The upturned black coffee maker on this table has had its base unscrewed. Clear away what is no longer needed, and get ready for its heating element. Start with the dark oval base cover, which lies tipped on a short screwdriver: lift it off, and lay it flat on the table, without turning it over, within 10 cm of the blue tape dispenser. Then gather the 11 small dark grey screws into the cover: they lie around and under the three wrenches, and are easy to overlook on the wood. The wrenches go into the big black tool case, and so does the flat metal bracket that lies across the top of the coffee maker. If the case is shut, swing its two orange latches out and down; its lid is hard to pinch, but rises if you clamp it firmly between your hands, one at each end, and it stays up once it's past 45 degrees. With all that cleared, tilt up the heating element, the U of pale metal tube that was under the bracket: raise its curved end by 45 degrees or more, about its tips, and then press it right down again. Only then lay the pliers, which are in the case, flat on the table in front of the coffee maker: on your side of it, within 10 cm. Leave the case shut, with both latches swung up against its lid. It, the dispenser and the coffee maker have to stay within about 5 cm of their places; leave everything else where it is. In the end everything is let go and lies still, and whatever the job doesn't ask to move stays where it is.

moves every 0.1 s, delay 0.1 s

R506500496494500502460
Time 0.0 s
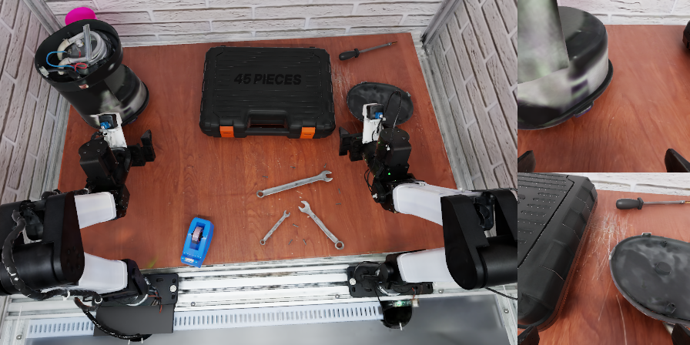C570 R570692357491545589599494513094 L418695352496542591600500504094

R511501491488501504460
R517497492478509515460
R517491495472516524470
R516492497468524531479
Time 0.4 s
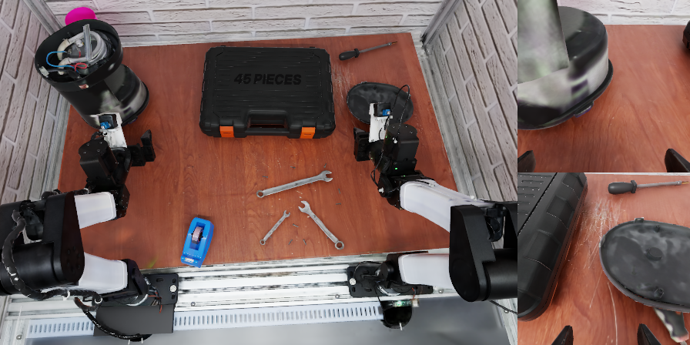C570 R575691356492554584600501508038 L418695352496542591600500504094

R515500491464529534494
R514509485461534534500
R514515484459537534500
R513515482459541531500
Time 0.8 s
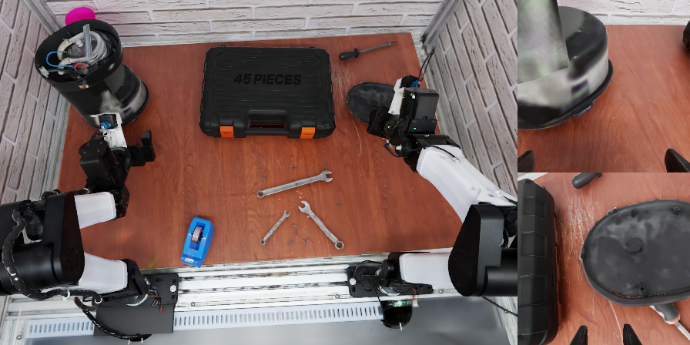C570 R581684361495573568593528477025 L418695352496542591600500504094

R513512481460543528500
R513508481461546523500
R515505480461547519500
R516505480461549515500
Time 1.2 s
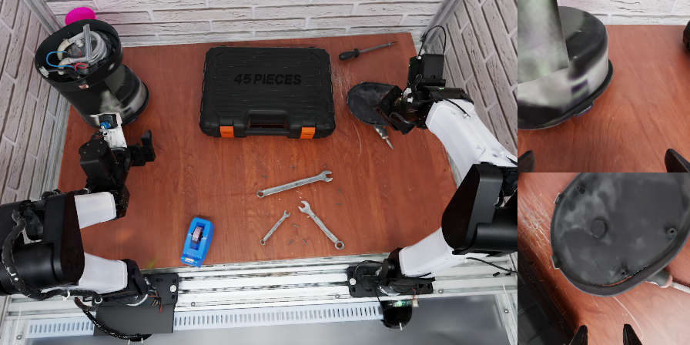C570 R586685364496591542567533434025 L418695352496542591600500504094

R518505479461551511500
R521508484464551507500
R523510489467550503500
R519520488476536501500
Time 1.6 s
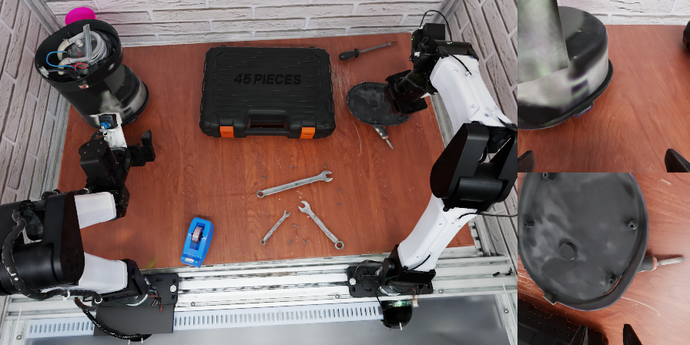C570 R592686369498599516526516405025 L418695352496542591600500504094

R514528485483522500500
R507522478488512500500
R504513482491506499500
R503508487493504499500
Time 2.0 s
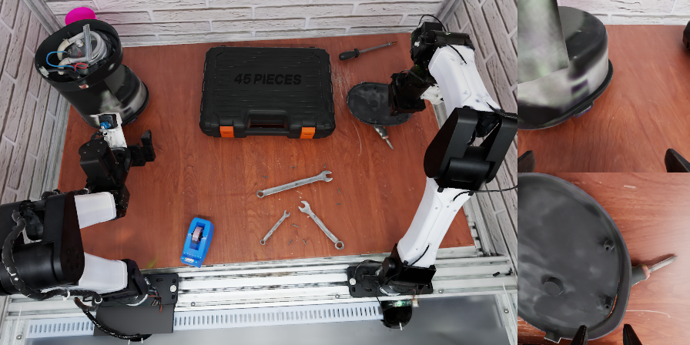C570 R596692369498600504504504400025 L418695352496542591600500504094

R503505489494503499500
R503505489494502499500
R503505489494502499500
R503505489494502499500
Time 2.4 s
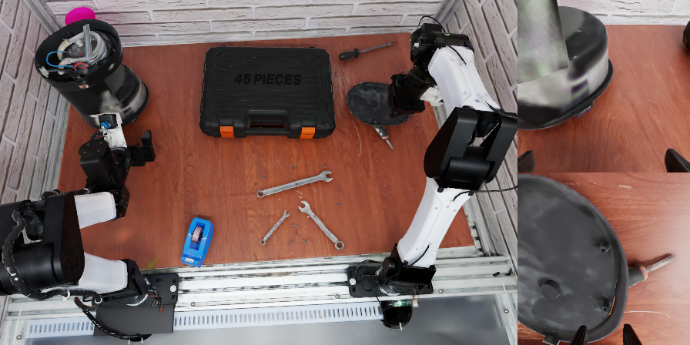C570 R596692369498600503502503400025 L418695352496542591600500504094

R502504490495501499500
R501503493496501499500
R501501496
R500501498
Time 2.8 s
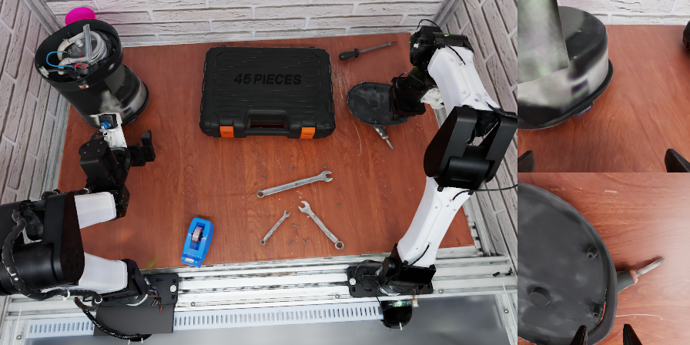C570 R597693367500600499501499400025 L418695352496542591600500504094

hold
hold
R500499501
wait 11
R501506502502501500500
R502513504502503500500
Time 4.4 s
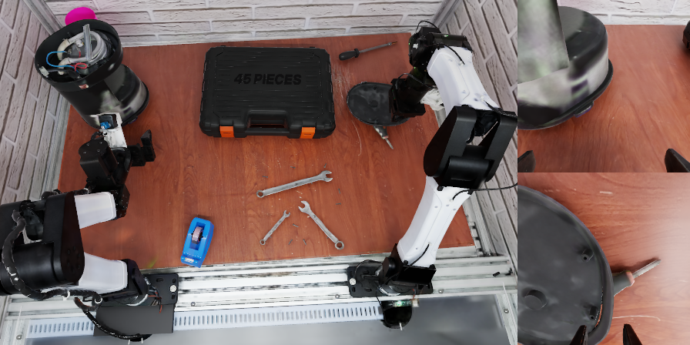C570 R597694366500600498501498400025 L418695352496542591600500504094

R502517503502504500500
R503515504502505500500
R502515502502504500500
R502513502501503501500
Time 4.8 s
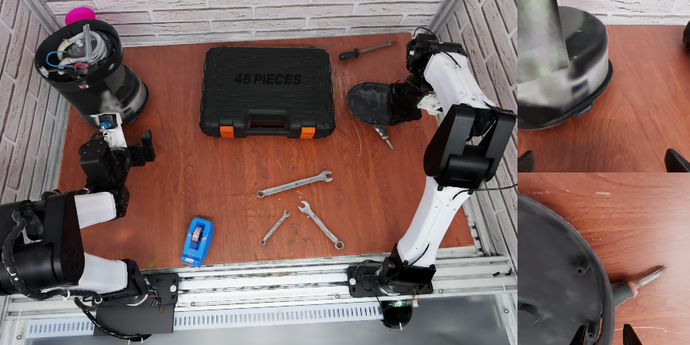C570 R597699366500600498498498400025 L418695352496542591600500504094

R501512501
R501509503
R500510501
R499509500
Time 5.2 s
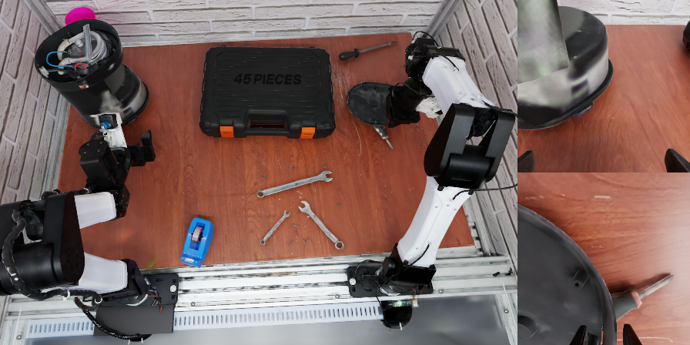C570 R598701366500600499497499400025 L418695352496542591600500504094

R499509500
R499508500
R499507500
R499506499
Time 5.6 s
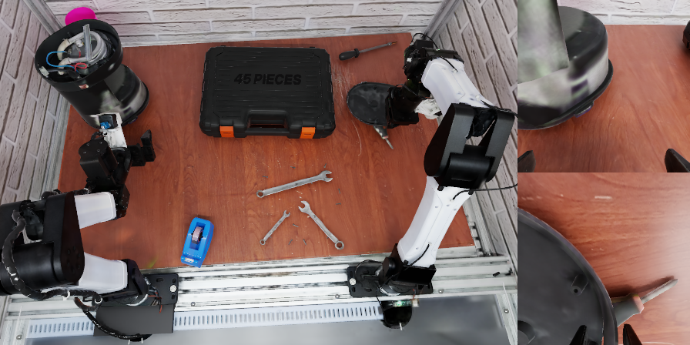C570 R598703366500600500497500400025 L418695352496542591600500504094

R499505499
R499504499
R499504499
R499504499
R499504499
R499503500
R499503500
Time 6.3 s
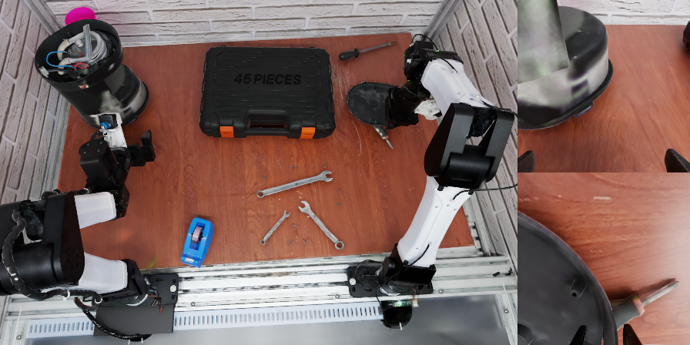C570 R598704366500600500496500400025 L418695352496542591600500504094

R499502500
hold
hold
hold
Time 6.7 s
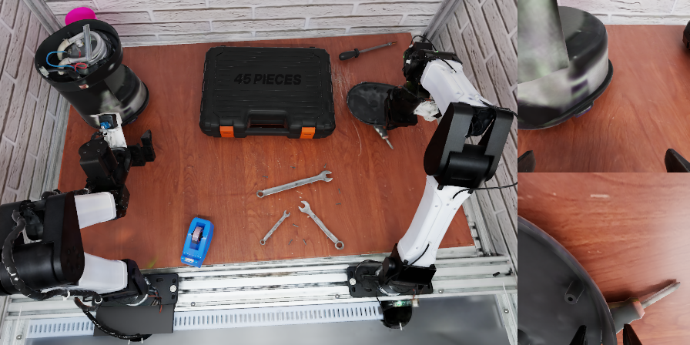C570 R598704366499600499496499400025 L418695352496542591600500504094

R500499500500500500475
R500499500500500499475
R500499500500500499491
R500499500500500499494
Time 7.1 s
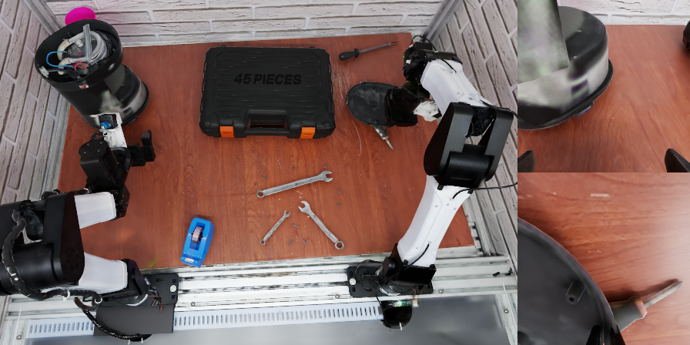C570 R597704366499600499496499400007 L418695352496542591600500504094

R500499500500500499494
R500499500500500499494
hold
hold
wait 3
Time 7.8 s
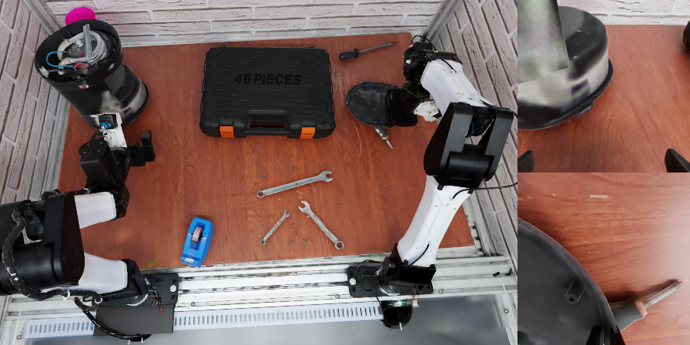C570 R598704366499600499495499400007 L418695352496542591600500504094

hold
R500486496498500500494
R499472492496500501494
R494452485498498501494
R489437480501497501494
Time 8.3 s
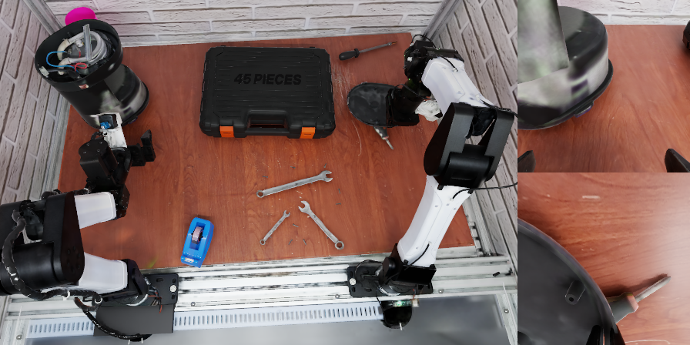C570 R598701365499600496495496400007 L418695352496542591600500504094

R479439462503493501494
R471442450506489501494
R462458437505484501494 L496506484490498498500
R459473433504482502494 L492511467480496496500
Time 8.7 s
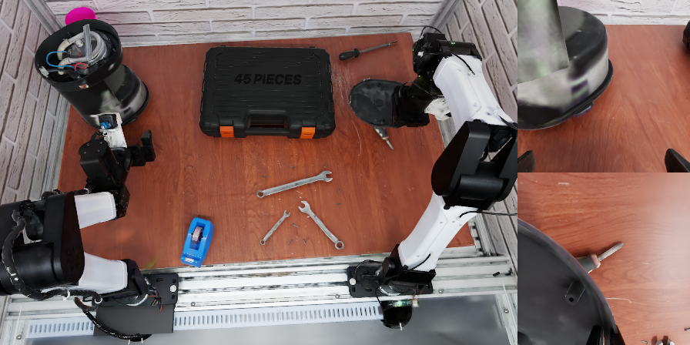C570 R593686353500600498500498400007 L418695352496543590600500504094

R453485438503480502494 L484501452473492495500
R449489444504479503494 L478493444469488494500
R439490458506479503494 L476486443466485494500
R433492466507479504494 L476486441464483494500
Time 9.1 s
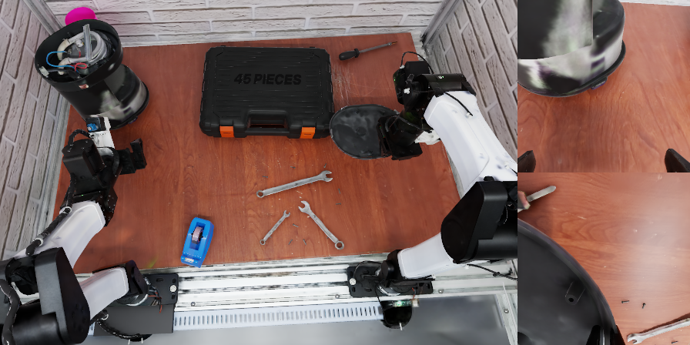C570 R579681330500600498520498402007 L414689342492557582599498512094

R427494478507480504494 L477488439465482495500
R424498486506483504494 L477488438467482495500
R422499492506485504494 L480486449475485497500
R422500495506486504494 L481483461484488498500
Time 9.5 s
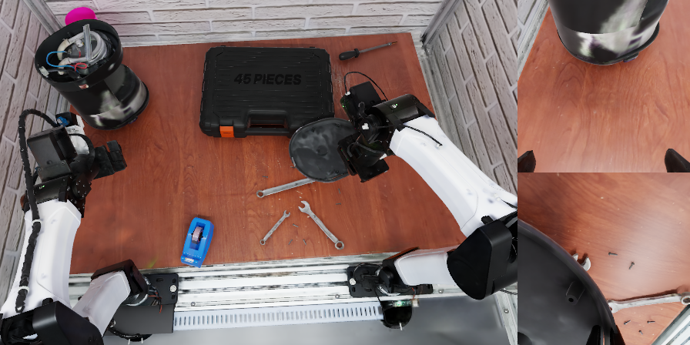C570 R555680320498600501545502411007 L406679329483576563596499528094

R421500498505487503494 L489490474490493499500
R420498502506488504494 L494496482493495499500
R419499502506489504494 L498499489496498499500
R419500501506490504494 L498497493
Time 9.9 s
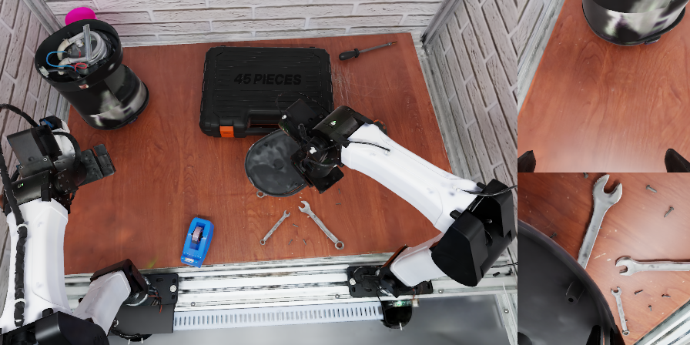C570 R530682316498600502561503421007 L403676322480582554594500535094

R420505502505494503494 L497495496
R420509503504497503494 L497494498
R422516505503500503494 L498494499
R424520506502501503494 L499494500
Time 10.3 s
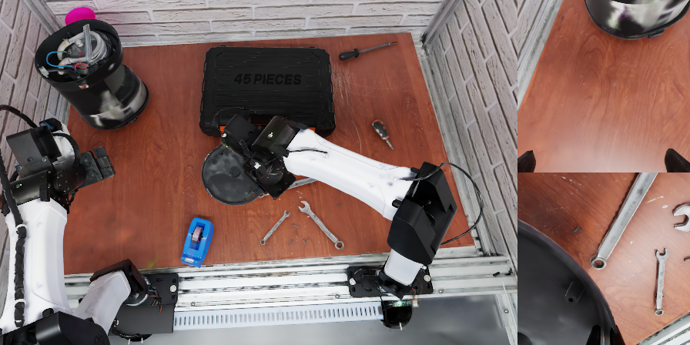C570 R505685314497600505569505427007 L403676321480583552593500535094

R430524507502502503494 L499497500
R436526507502502503494
R449526506502502503494
R459525504502502502494
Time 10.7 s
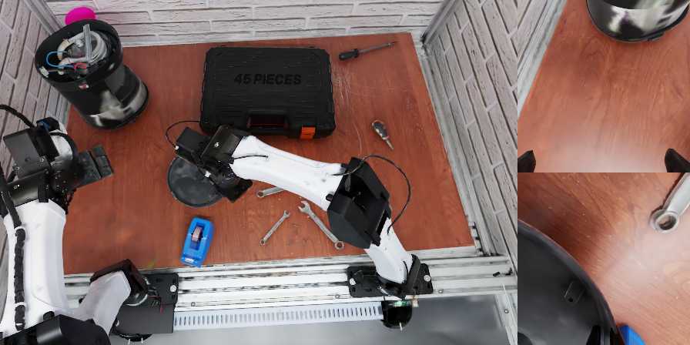C570 R483695316496600505568507427007 L403675321479582553593500536094

R470522503501502502494
R475519503502501503494
R482516502502500503494
R485514502502500503494
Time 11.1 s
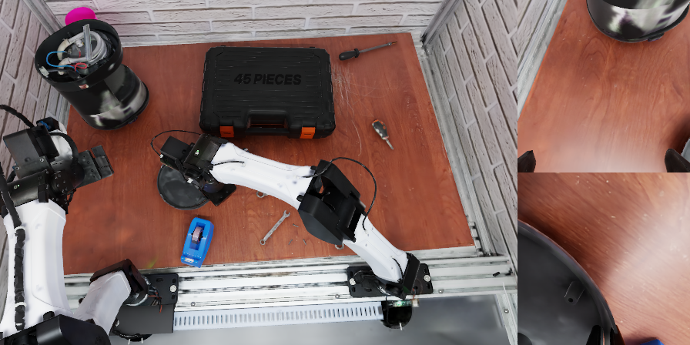C570 R475704316496600505567506426007 L403675321479582553593500536094

R488512501502499503494
R490512500
R492511499
R494512498
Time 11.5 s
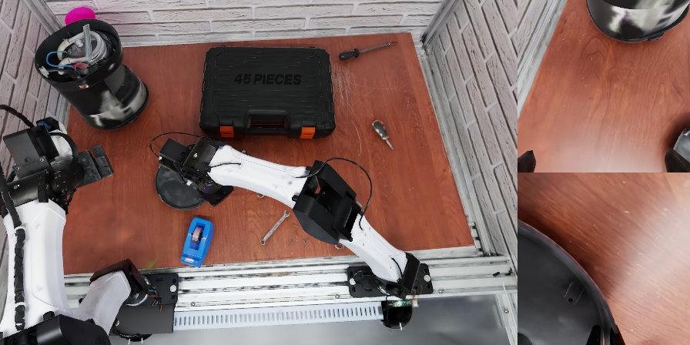C570 R473706317495600507567509426007 L403675321479582553593500536094

R496512498
R497512497500499500494
R497510497
R496508497
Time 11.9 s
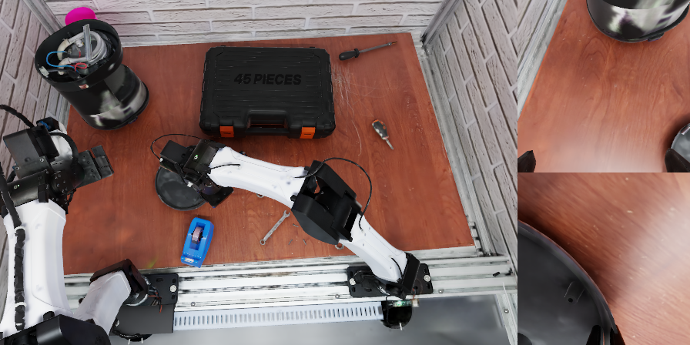C570 R473708317494600507567509426007 L403675321479582553593500536094

R496507497
R497507497
R497506497
R497506497
R497505497
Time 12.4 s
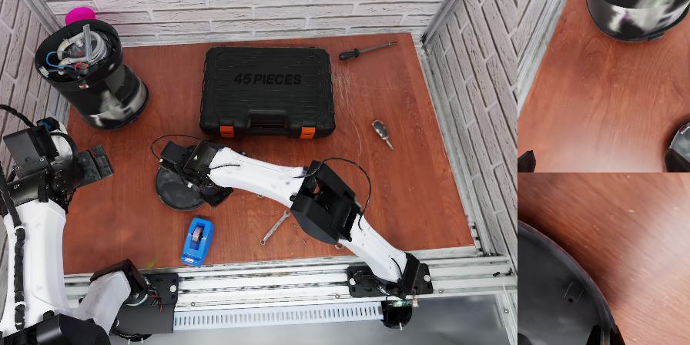C570 R472709317494600507567509426007 L403675321479583553593500536094

R498504498
R499502500
hold
hold
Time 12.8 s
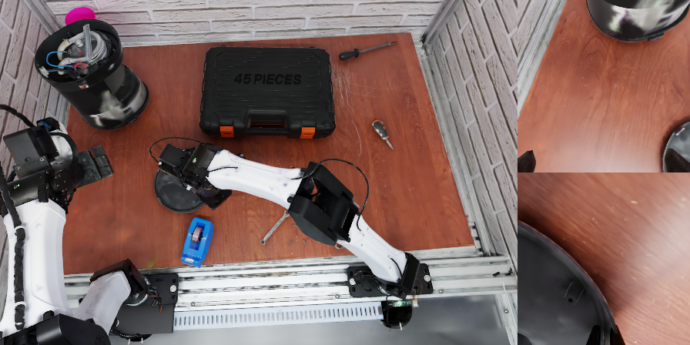C570 R472710316494600507567509427007 L403675321479583553593500536094

hold
R501500501500500500514
R501500501499500500514
R501500501500500500511
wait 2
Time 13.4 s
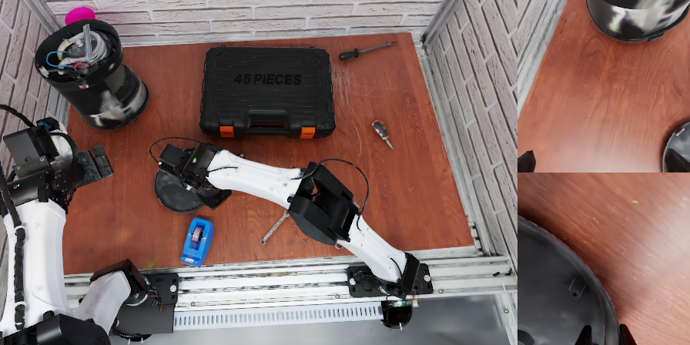C570 R472710316494600507567509427019 L403675321479582553593500536094

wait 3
R504487498499500499500
R507474497498500498500
R514466500499485497500
R517459505501470498500
R523464508502456498500
R526466511502448499500
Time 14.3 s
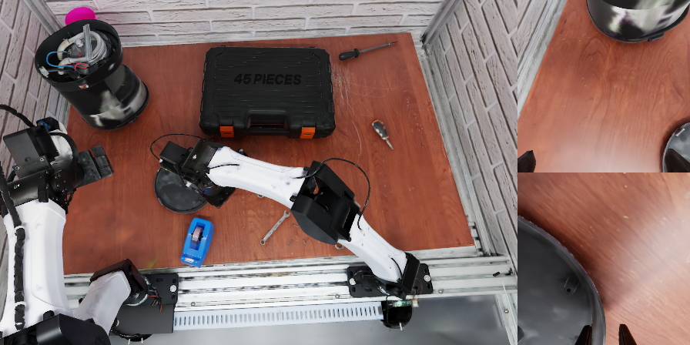C570 R475707316498600505578505437019 L403675321479582553593500536094

R527472509501444499500
R525478508501441499500
R522482506500439499500
R520482505500438500500
